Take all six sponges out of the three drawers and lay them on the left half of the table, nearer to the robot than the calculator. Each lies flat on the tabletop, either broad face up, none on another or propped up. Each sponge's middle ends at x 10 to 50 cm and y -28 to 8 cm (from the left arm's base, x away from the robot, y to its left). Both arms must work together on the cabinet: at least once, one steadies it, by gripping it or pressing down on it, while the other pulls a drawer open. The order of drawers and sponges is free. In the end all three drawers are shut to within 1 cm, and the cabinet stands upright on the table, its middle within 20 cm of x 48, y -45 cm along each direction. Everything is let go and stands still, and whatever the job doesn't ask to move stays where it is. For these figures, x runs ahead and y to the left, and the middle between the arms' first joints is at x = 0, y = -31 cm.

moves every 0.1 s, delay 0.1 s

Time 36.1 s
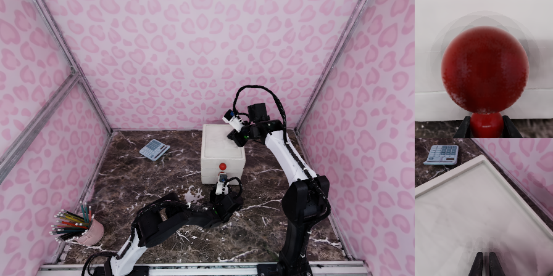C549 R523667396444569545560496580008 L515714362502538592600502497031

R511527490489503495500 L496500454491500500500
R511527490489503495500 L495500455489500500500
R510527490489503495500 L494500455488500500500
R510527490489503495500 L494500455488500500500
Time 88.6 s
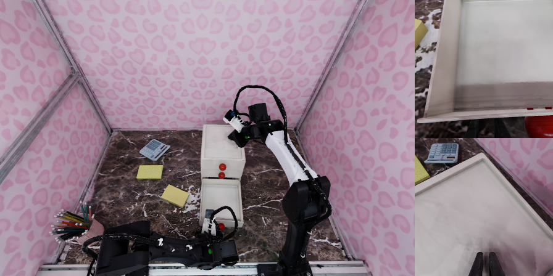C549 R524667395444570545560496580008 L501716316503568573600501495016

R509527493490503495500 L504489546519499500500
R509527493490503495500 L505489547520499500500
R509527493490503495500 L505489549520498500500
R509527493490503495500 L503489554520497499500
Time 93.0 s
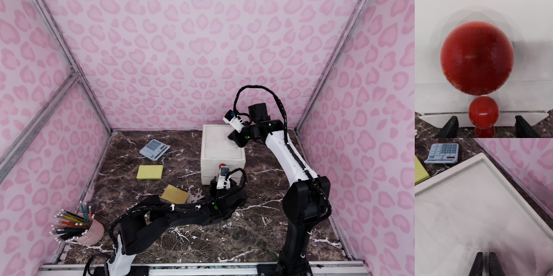C549 R524667395444570545560496580008 L515696360503538592600502496057

R509527493490503495500
R509527493490503495500 L499501506500500500494
R509527493490503495500 L498501513500500500494
R509527493490503495500 L499500512500500500493
R509527493490503495500 L500499508
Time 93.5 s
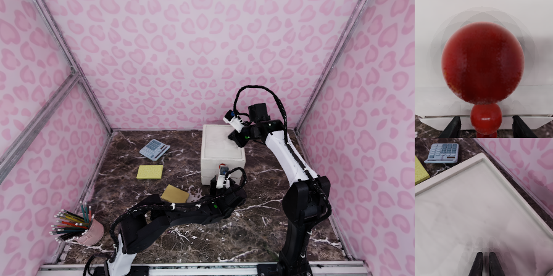C549 R524667395444570545560496580008 L514696362501538593600502498051

R509527493490503495500 L504499501499502500489
R509527493490503495500 L505499499499503499489
R509527493490503495500 L505499498499503499489
R509527493490503495500 L504500498499502500489
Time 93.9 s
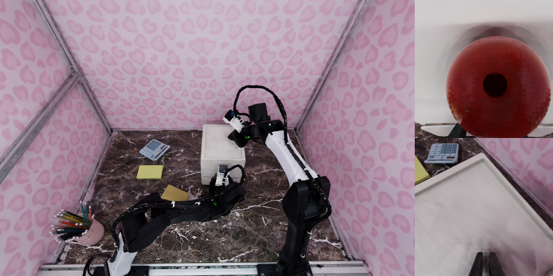C549 R524667395444570545560496580008 L514696364501538593600502498038

R509527493490503495500 L502500498499502500489
R509527493490503495500 L499500499500500501489
R509527493490503495500 L499500499500500501489
R509527493490503495500 L499500499500500501494
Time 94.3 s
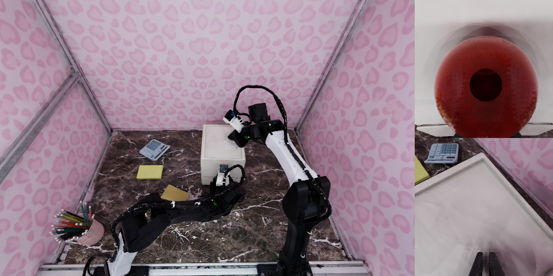C549 R524667395444570545560496580008 L515696364503538592600501497031

R509527493490503495500 L499500500500500501494
R509527493490503495500 L498499489499500501494
R509527493490503495500 L498500477498500501504
R509527493490503495500 L497500469495500501500
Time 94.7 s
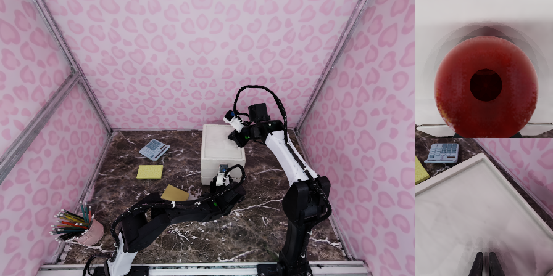C549 R524667395444570545560496580008 L515696363502538592600501497031

R509527493490503495500 L496500463493500501500
R508527493490503495500 L495501463490500501500
R508527493490503495500 L494500463489501501500
R508527493490503495500 L494500463488501501500
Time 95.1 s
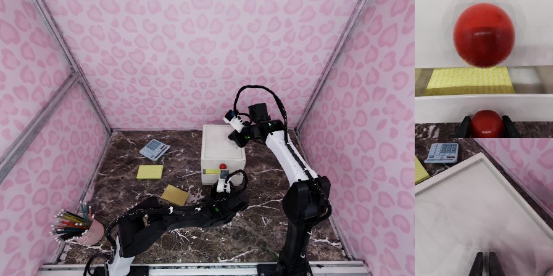C549 R524667395445570545560496580008 L515696354502543590600501497031

R508527493490503495500 L494500463487501501500
R508527493490503495500 L494500462486500501500
R508527493490503495500 L494500461485500501500
R508527493490503495500 L493500458484500501500
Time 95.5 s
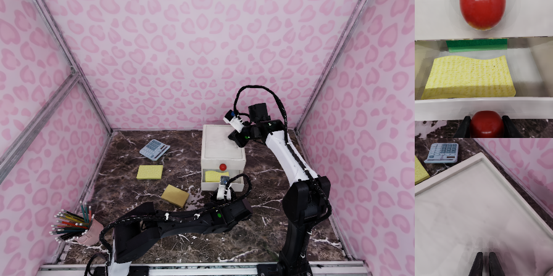C549 R524667395445570545560496580008 L515696344501552586600502497032

R508527493490503495500 L493500456484500500500
R508527493490503495500 L493500454483500500500
R508527493490503495500 L493500456484500500500
R508527493490503495500 L493499462485500500500
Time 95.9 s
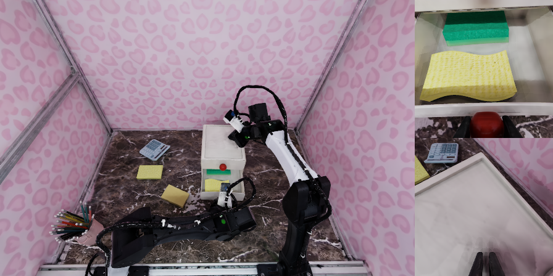C549 R524667395445570545560496580008 L515696333500561579600503497032

R508527493490503495500 L493499467486500499500
R508527493490503495500 L493499471488500499500
R508527493490503495500 L494499474489500499500
R508527493490503495500 L495498476490499499500
